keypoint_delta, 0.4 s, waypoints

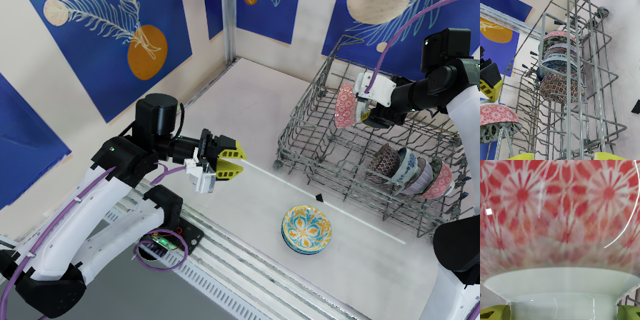R 311 450 472, -28 77 58, 30 -50 81, 45. L -3 447 308, 97 23 -9, -25 86 -45, 24. Camera 707, -1 82 58, 100 1 0

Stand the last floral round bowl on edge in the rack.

R478518512567501513532547443 L500500500499504498502497502
